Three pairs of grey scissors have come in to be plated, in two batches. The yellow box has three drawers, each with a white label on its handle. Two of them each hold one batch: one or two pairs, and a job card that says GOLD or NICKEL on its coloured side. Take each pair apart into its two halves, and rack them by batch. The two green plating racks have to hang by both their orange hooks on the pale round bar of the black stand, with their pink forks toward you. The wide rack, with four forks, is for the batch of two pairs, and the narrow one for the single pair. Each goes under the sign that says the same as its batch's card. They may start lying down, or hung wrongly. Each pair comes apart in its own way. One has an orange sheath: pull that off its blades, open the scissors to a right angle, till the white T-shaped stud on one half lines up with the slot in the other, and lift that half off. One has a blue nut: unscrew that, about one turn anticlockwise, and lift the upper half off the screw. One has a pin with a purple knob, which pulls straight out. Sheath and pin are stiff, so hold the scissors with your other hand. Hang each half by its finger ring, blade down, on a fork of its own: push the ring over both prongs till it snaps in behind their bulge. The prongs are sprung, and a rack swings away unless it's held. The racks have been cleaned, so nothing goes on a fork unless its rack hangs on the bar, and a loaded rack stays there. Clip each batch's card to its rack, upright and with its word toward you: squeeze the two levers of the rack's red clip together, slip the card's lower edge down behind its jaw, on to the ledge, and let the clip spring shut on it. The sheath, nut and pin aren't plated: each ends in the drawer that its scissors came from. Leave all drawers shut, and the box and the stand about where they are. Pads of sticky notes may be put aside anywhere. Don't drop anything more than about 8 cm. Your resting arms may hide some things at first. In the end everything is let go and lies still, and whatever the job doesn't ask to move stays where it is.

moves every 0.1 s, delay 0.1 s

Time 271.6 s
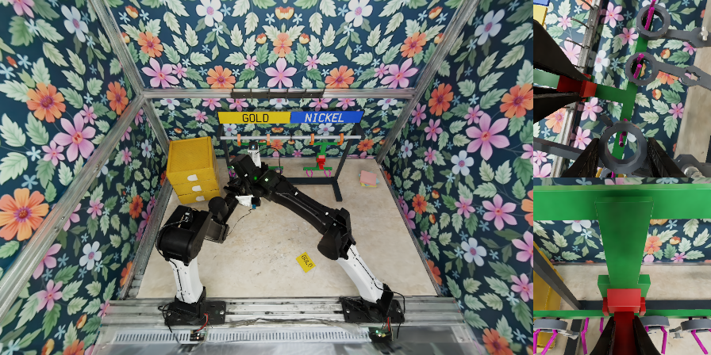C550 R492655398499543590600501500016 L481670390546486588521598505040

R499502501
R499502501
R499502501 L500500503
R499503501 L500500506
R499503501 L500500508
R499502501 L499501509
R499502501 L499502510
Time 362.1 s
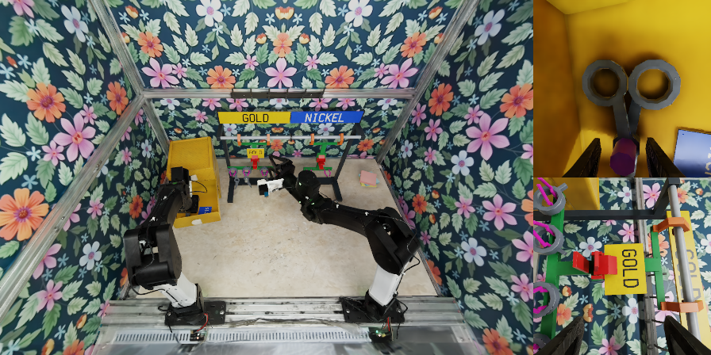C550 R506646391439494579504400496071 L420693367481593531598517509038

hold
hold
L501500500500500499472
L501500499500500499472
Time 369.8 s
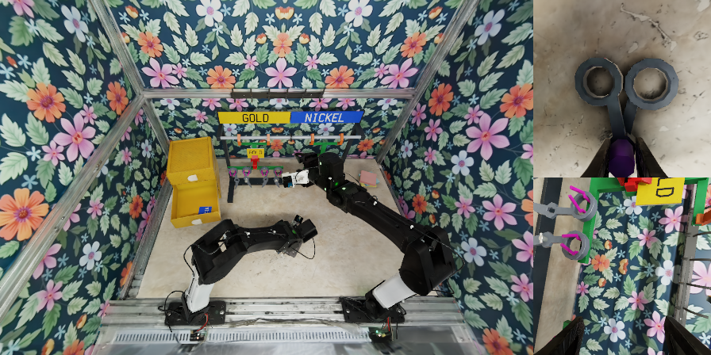C550 R532647392455533583485406529071 L521714338501593536586518452020

L505499498
L505500498
L504500498
L503500499
hold
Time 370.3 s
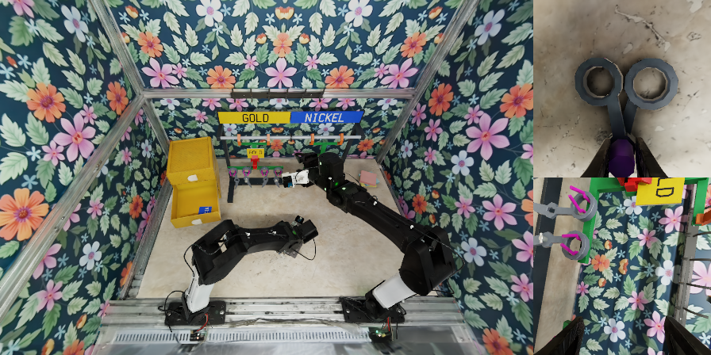C550 R532647392455533583485406529071 L522714338502593537586518451020

hold
hold
hold
R500505496496499502481 L499500500500500501518
R501510491491498504481 L499500500500499501518
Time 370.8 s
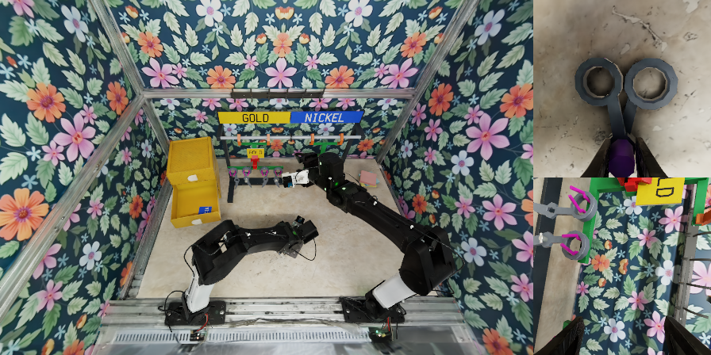C550 R532647392455533583485406529067 L522714337502593537585517451022

R502520484484497508489 L499500500500499500514
R503527478479496510500
R505533473476495511500 L500491501501497500500
R508535471474495512500 L500483501501494499500
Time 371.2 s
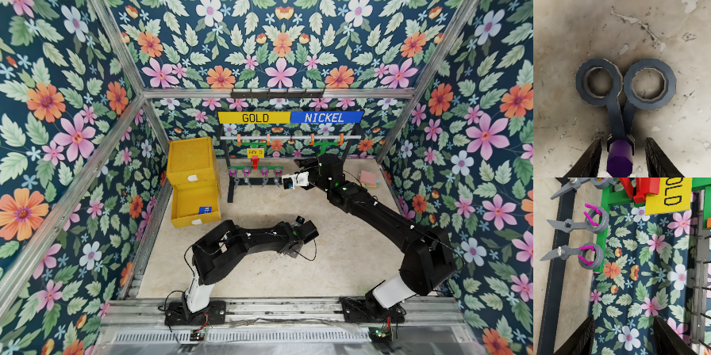C550 R531652389450539577490409540053 L522714337502593537585517451037

R509536470473495512500 L499483501503487497500
R508536469472494512500 L500485502504480494500
R508538468472494512500 L499489502505475493500
R508539467472493513500 L499490503506472492500
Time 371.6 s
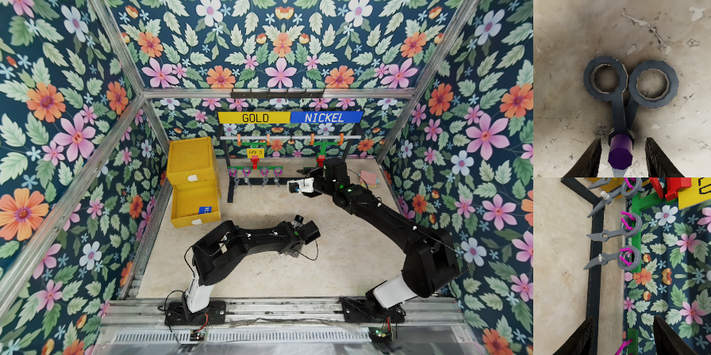C550 R534662383443550565498420560053 L522712337500592538590517460037

R509540466472493513500 L499491504507471491500
R508539466472493513500 L498494503507471491500
R507539465472493513500 L497497503507471491500
R507542465471492513500 L497498503507471491500
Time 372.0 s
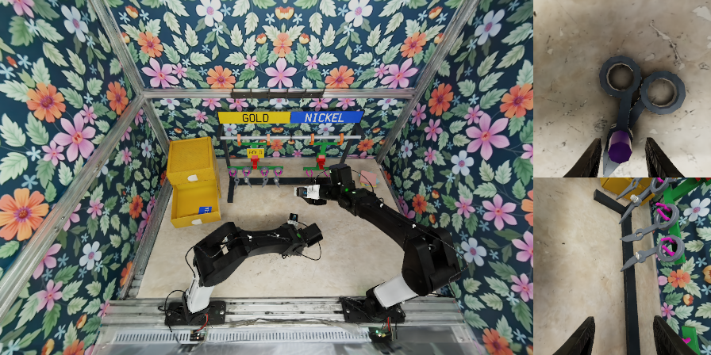C550 R537672377435557550504437577053 L522711337497590543598510485037

R507546463470492512500 L497498504507474492500
R506549462469492512500 L497498504507477493500
R503537467476493509500 L498496504505483495500
R501534465477494509500 L499495504504489497500
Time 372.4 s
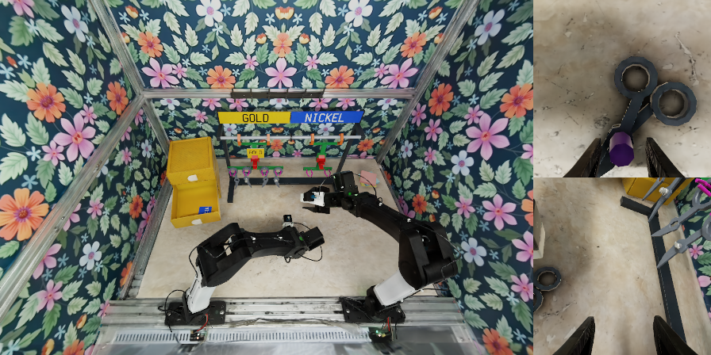C550 R541684370427560533506457590053 L522712337493588546600503508037

R501533463477494510500 L499495503503493498500
R502531466479495509500 L498495503502496500500
R501531464478495508500 L499495502502497500500
R499526464480496508500 L498496502
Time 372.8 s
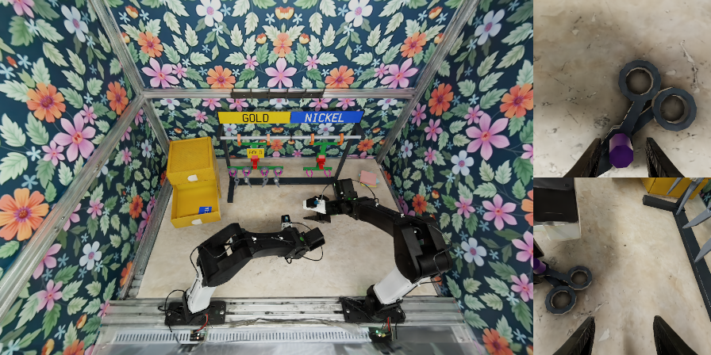C550 R541693363422559520505473596053 L522712337493588548599501514037

R499525463480496507500 L499496502
R499523465482497506500 L499497501
R499518470484497506500 L499498500
R498514473487498505500
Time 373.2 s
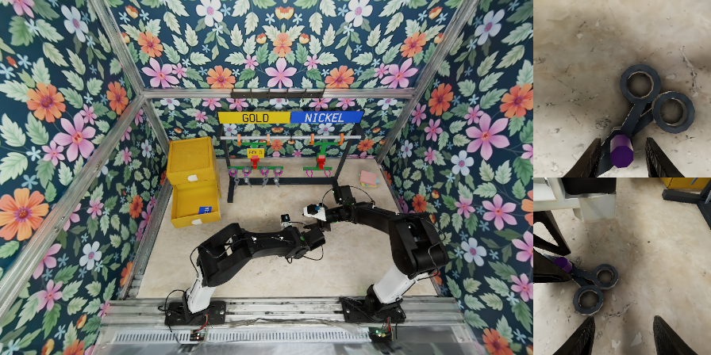C550 R541700356419557511503486599053 L522711338492587549599501516037

R498511476488498505500
R498510478489498504500
R499509480490498504500
R499509480490498504500
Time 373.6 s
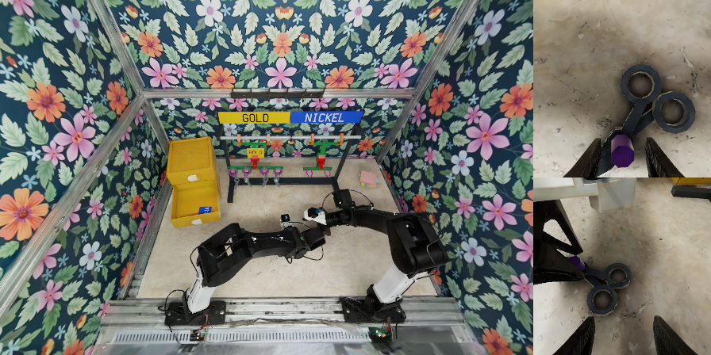C550 R541702352417556507503492600053 L522711338491587549599501516037

R499510479490498504500
R498509479490498503500
R499507481491499503500
R499505484492499503500
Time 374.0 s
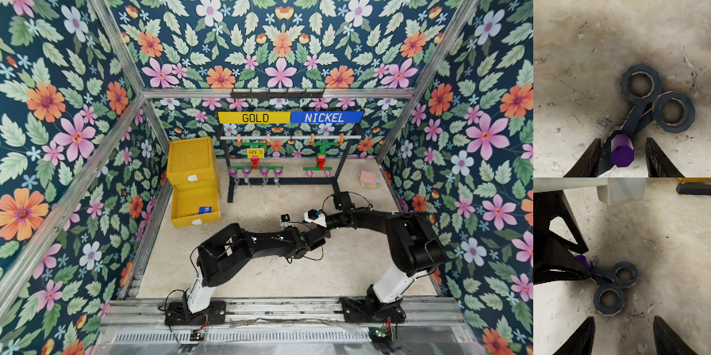C550 R541704350417555505503495600053 L522711338491587549599501516037

R499504485492498503500
R498503486493498503500
R499503486493498502500
R499503486493498502500
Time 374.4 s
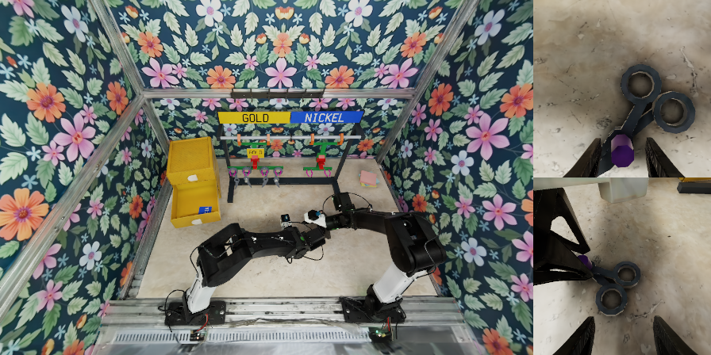C550 R541704350416555505503496600053 L522711338491587549599501516037

R499504487493499502500
R500504489495499501500
R500503493496499500500
R500501497
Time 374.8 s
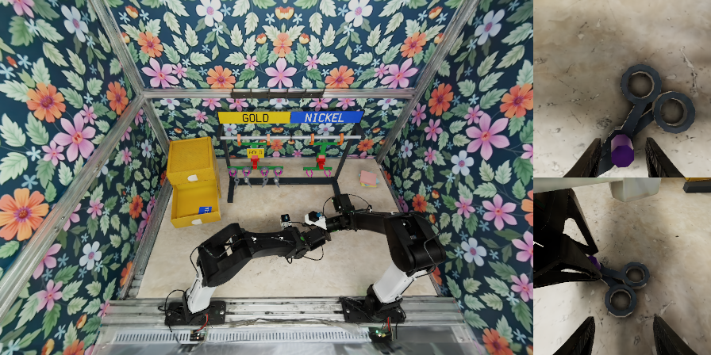C550 R540705347415553501502500600053 L522711338491587549599501516037

hold
R499498502
R499498503
R499498503
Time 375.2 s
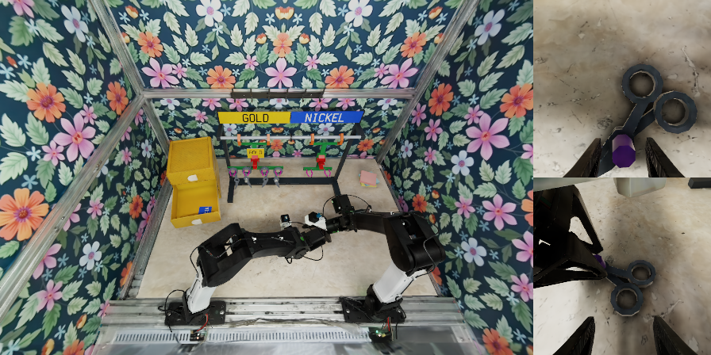C550 R540705346415553500502503600053 L521711338491587549599501516037

R500498503
R500498504
R500498504
R500498503
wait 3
R494507500
R489513501
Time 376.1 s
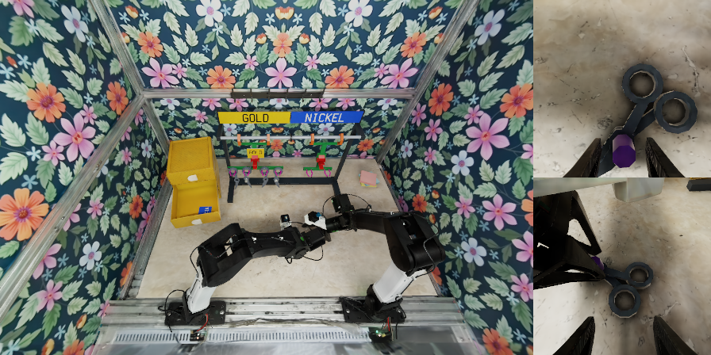C550 R540705346415553500501502600053 L521711338491587549599501516037

R489514500
R491517500
R494517500
R494518499499502499500
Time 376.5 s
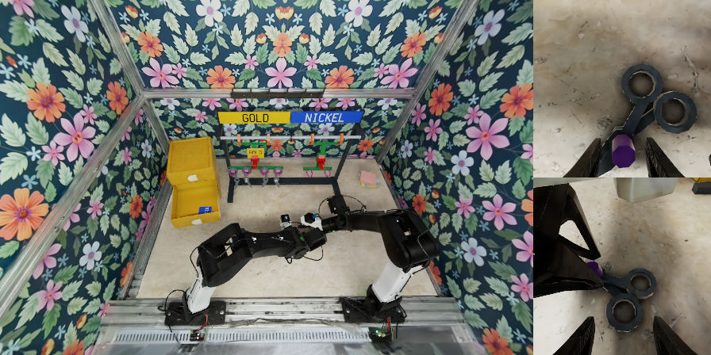C550 R536707347415552499499501600053 L522711338491587549599501516037

R496515499499502498500
R497514499499503498500
R498513500499503498500
R498515499498503498500
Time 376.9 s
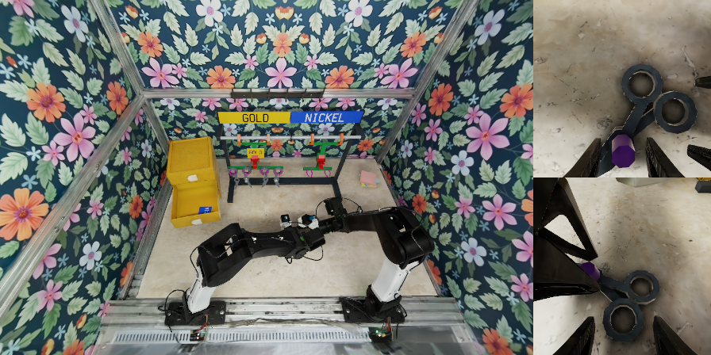C550 R534710347414552499498500600053 L522711338491587549599501516037

R498516498498503498500
R498514498498503498500
R500511498498502498500
R501509499498502497500
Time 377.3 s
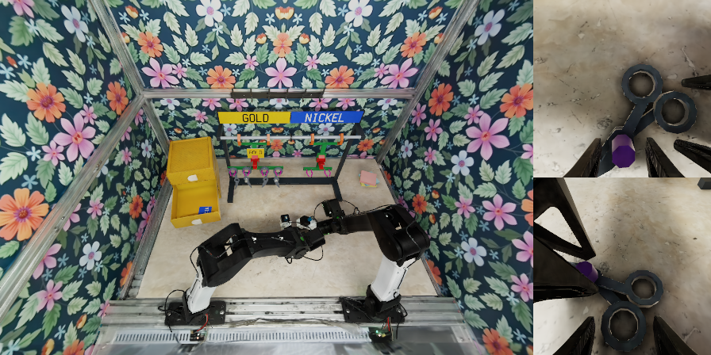C550 R533712347414551499499500600053 L522711338491587549599501516037

R502508499498503497500
R502507499499503497500
R502507499499502498500
R502507498498502498500
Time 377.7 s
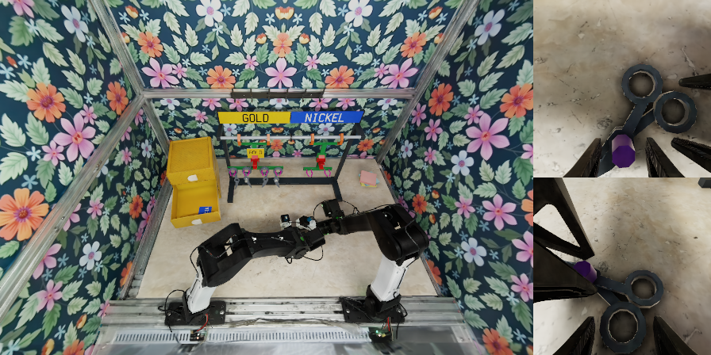C550 R532713347414552499499500600053 L522711338491587549599501516037

R503506498498502498500
R502505498
R501503498
hold
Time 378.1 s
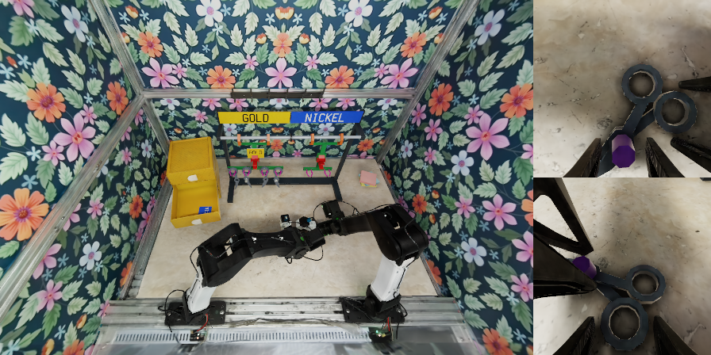C550 R533714347415553500500501600053 L522711338491587549599501516037

hold
hold
R500499500500500500475 L500500500499500500471
R500500500500500500475 L500500500499500500471
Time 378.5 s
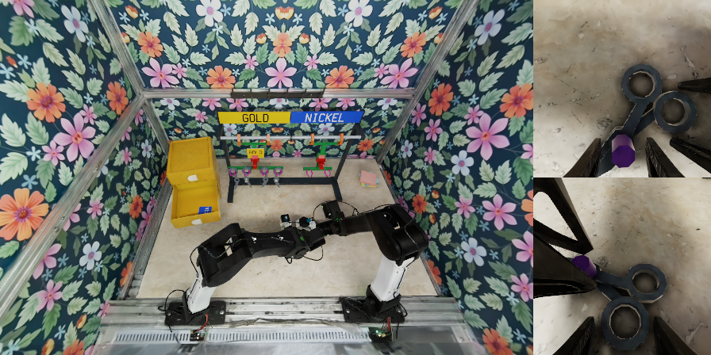C550 R533714346416554500501502600047 L522711338491587549599501516031

R500500500500500500486 L500501500499500500485
R500500500500500500489 L500501500499500500491
R500500500500500500489 L500501500499500500491
R500500500500500500489 L500501499499500500491
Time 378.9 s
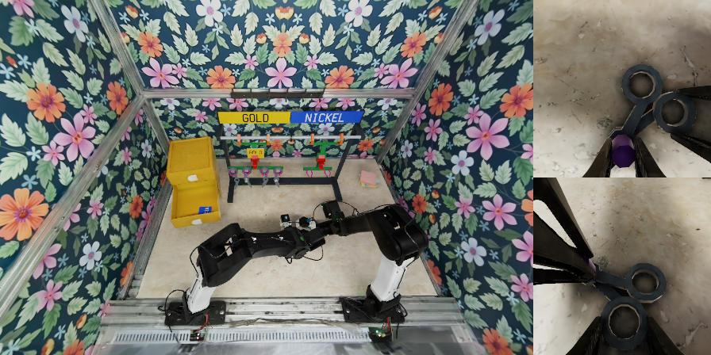C550 R533714346416554500501502600039 L522711338491587549599501516018

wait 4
L500496499
L500492499
L500486499
L501479500
R501500502 L501479501
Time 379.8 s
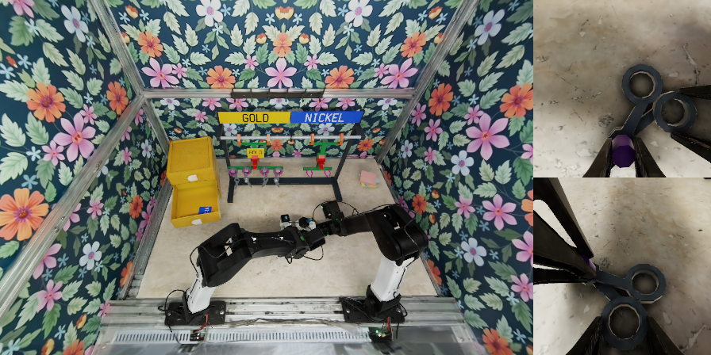C550 R533714346415553499500502600039 L521710337491588547599502516018

R502500502 L501482502
R501500502 L499490502
L498496502
L499496502
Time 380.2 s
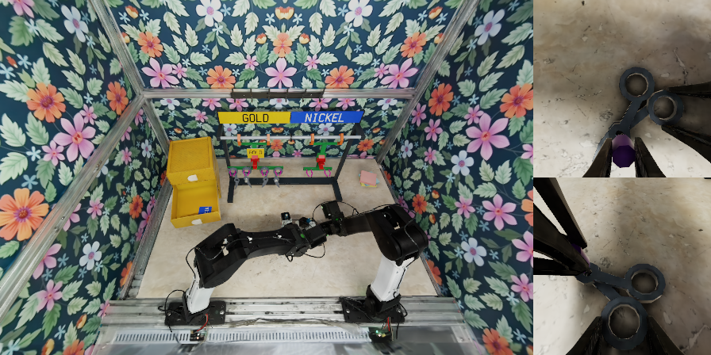C550 R533714346415553499500502600039 L522707337492588547599500516018

L500496503
L500496503
L501496503
L500498503
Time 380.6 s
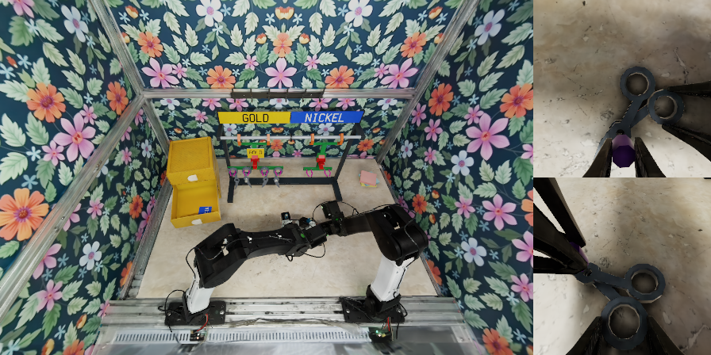C550 R533714346415553499500502600039 L522706337492588547599501516018

L499498503
L499499503
hold
hold
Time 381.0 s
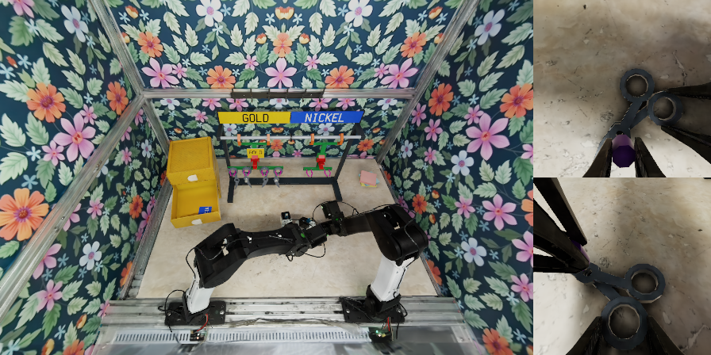C550 R533714346415553499500502600039 L522706337492588548599501516018

hold
hold
hold
R500499500500500500514 L498488501501501500490
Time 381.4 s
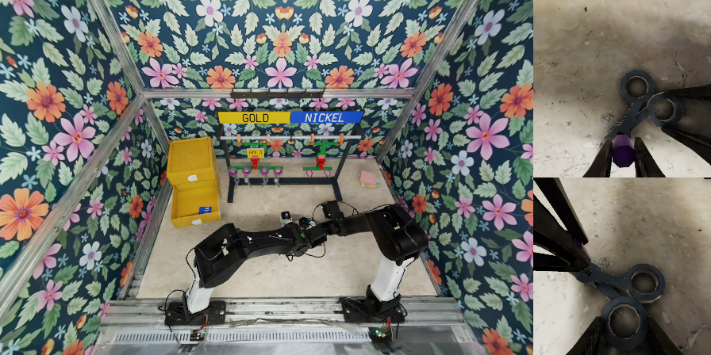C550 R533714346415553500500502600039 L522706338491587548599501516018

R500499500500500500514 L495476502501502500490
R500499500500500500511 L483471507503505499490
L472470511504508498490
R499498499 L461476515505510499490
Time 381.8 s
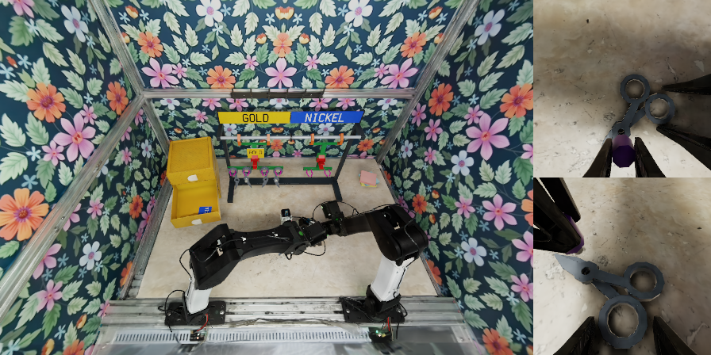C550 R533715346416554500501501600052 L520699338494586550599499513018

R504492499 L459483517505512500490
R508486499 L465485518506514500490
R511479499 L469485518506515499490
R512474500 L472484518505515498490
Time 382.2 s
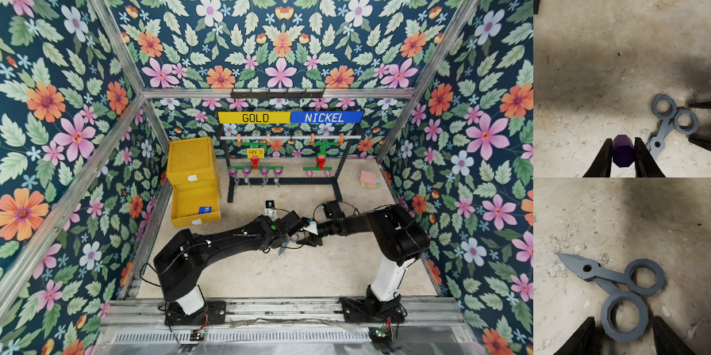C550 R534714346417555500502503600052 L505691343498583555600499504018

R511472499502497502500 L474483518505516498490
R510472497502496503500 L475484517504517498490
R506479495501496503500 L476484517504517498490
R502485494500496503500 L477484517504518497490
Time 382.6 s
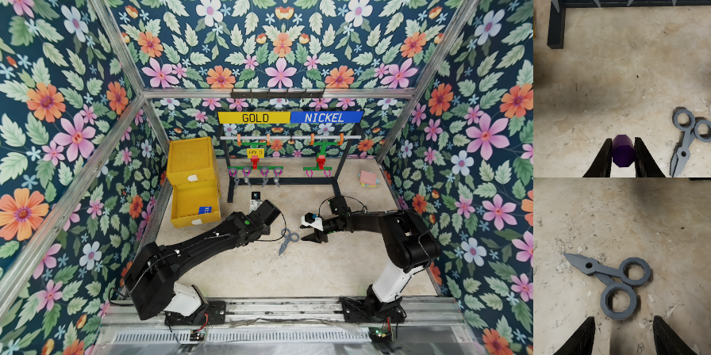C550 R539708347417556502503502600052 L492684350505580560600498494018

R498490495500496503500 L479484517504518497490
R497490497501497503500 L480484517504519497490
R497490499502497504500 L482483518504519497490
R497490499502497504500 L482483518504520497490
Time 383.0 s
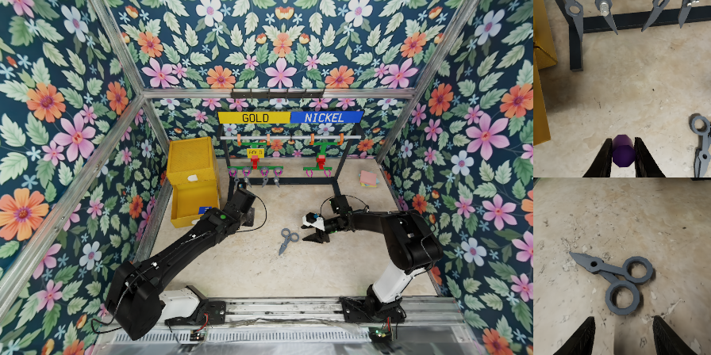C550 R540707346417556500502503600052 L480677356511577563599498485018

R497490500502498503500 L483482519505520496490
R498492500502499502500 L484478521506520496490
R499495500 L485473523508521495490
L485471525509521494490
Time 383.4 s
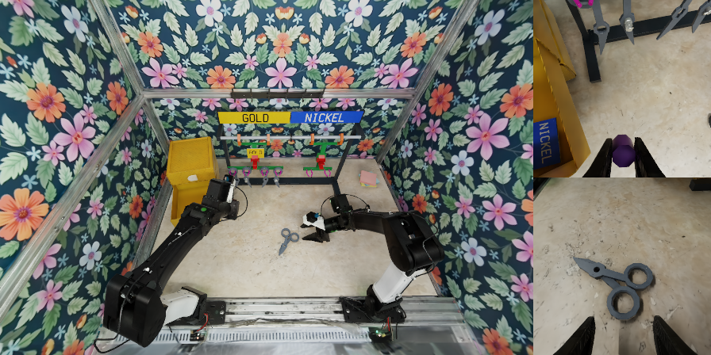C550 R539705346416554500500501600052 L467673362517576563597499475018

L484476524508521495490
L485481524507522495490
L484488525506522495490
L483491525506522495490
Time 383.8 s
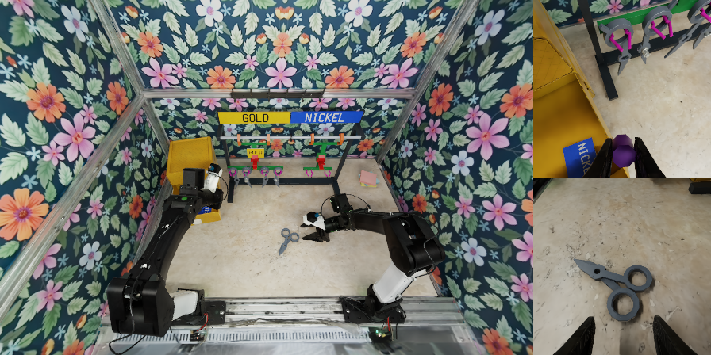C550 R539704346415553500500501600052 L456666369526571565593499464018

R500502500 L482493526506522495490
R501502500 L482499525507521495490
R501502500 L482506524507520495490
L482512522507520494490
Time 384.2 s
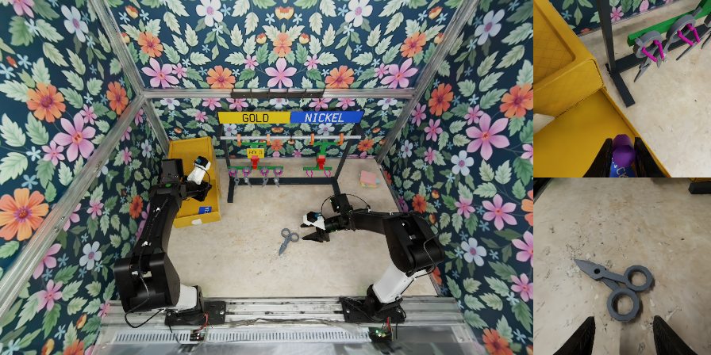C550 R539704346415553500500501600052 L444666377534570563588499453018

L488520519507517494490
L493527516507515494490
L498529513508513495490
L503532510507511495490
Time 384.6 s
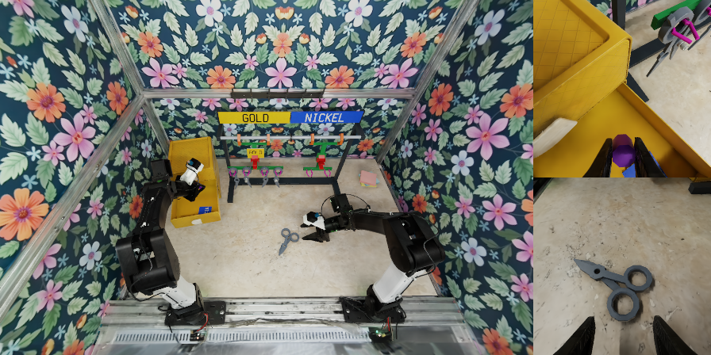C550 R539704346415553500500501600052 L437674382541568561583499445018

L505530508506508495490
L507525507506507495490
L507519507506505495490
L507516506505505495490
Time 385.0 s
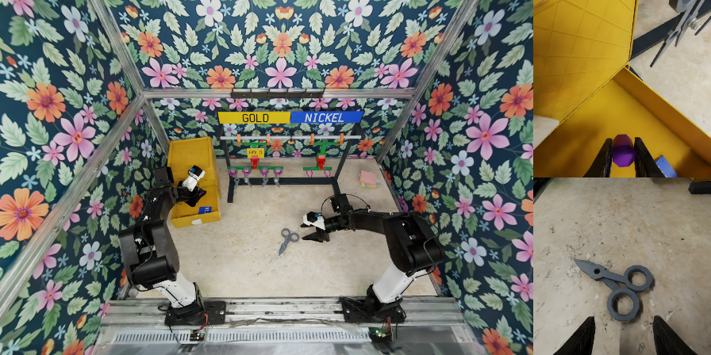C550 R539704346415553500500501600052 L436683382544568559581499441018

L507511505504504494490
L507510505504504494490
L507511504503504494490
L507514502503504494490
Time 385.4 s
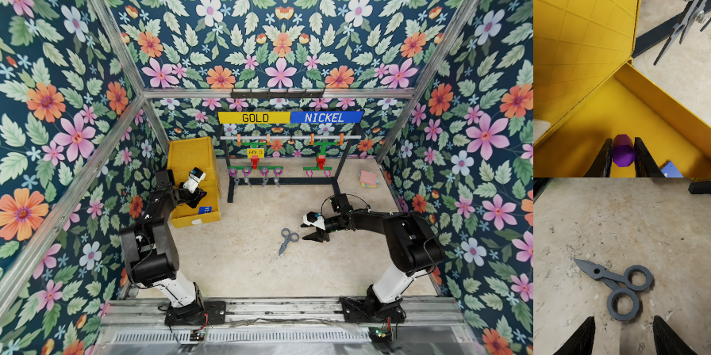C550 R539704346415553500500501600052 L436686383543566561581501441018

L507515502502504494490
L508514501502504494490
L507511502502504494490
L508508502502504494490
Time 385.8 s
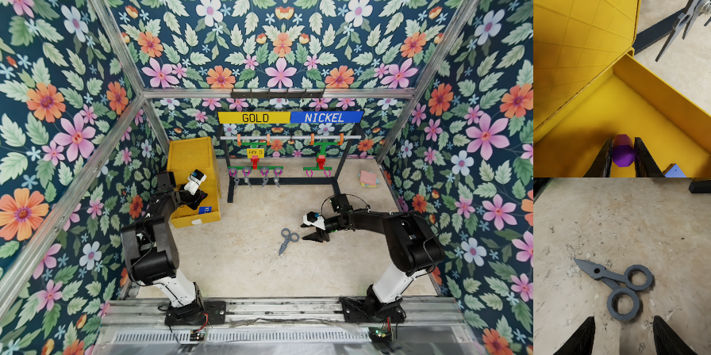C550 R539705346415553500500501600052 L436689383544566561581501441018

L507507502502504494490
L508506501502504494490
L508506501502504494490
L508506500502504494490
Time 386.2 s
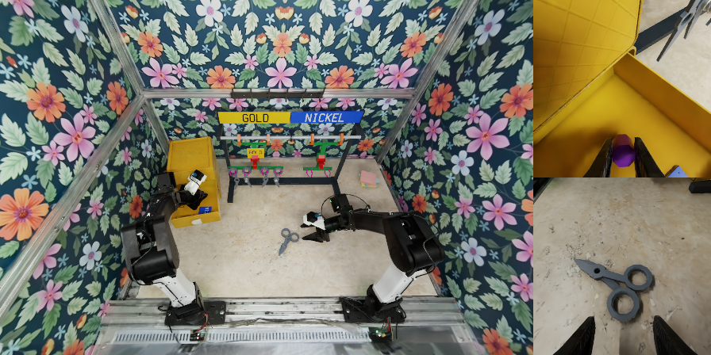C550 R539705346415553500500501600052 L436689384543566561581502441018

L508506500502504494490
L507505500501504494490
L505501501501503496490
L504501499500502497490
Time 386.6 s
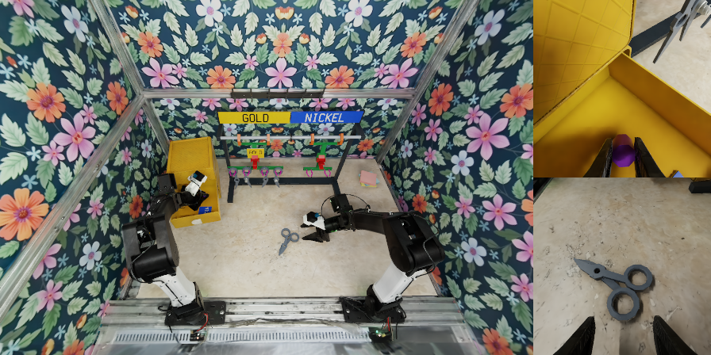C550 R539705346415553500500501600052 L437690384547563561579500439018

L502501498
L501501498
hold
hold
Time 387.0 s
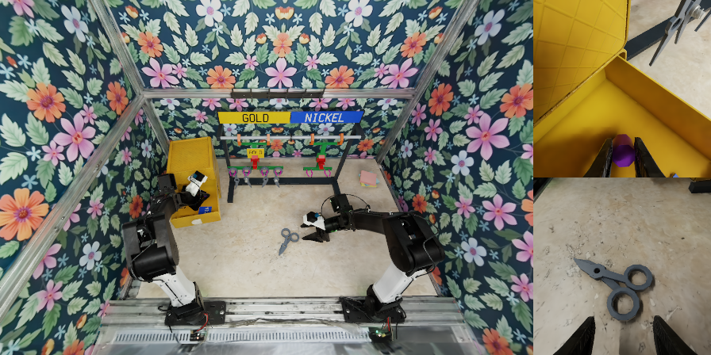C550 R539705346415553500500501600052 L438690384550562561578498438018

hold
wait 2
L499501499499499500514
L499501499499499500514
L500501499499499500512
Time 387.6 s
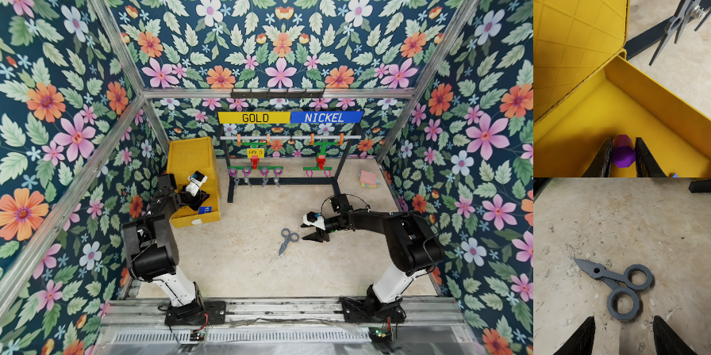C550 R539705346415553500500501600052 L438691384550562560578498438025

hold
hold
L499499501
L499499502
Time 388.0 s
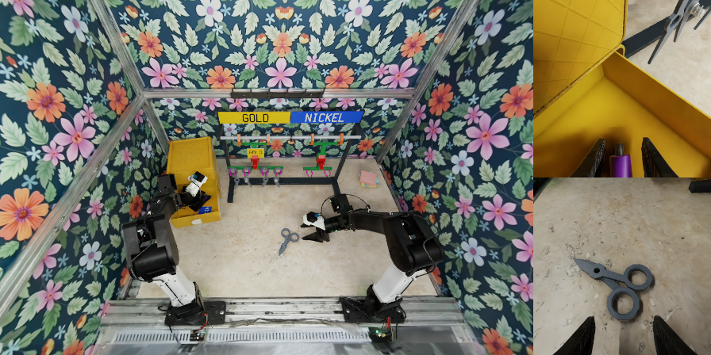C550 R539705346415553500500501600052 L438691383550563560578497438031

L499499502
L499485502
L499472501
L499449501
L500428501501498502500
L502434493496493504532
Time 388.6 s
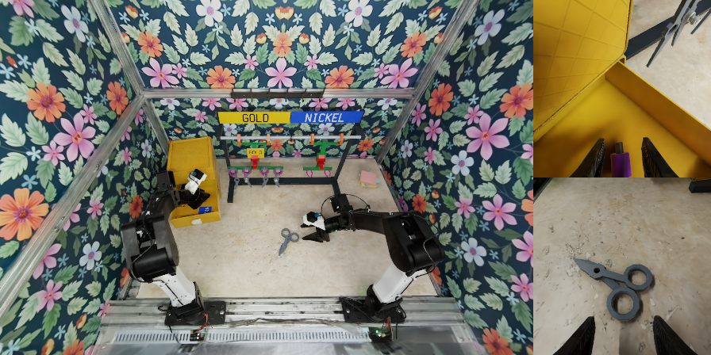C550 R539705346415553500500501600052 L438685384550564559579496438031

L505453483490487505532
L506479475483483505517
L505492473480481505500
L499494476480479506500
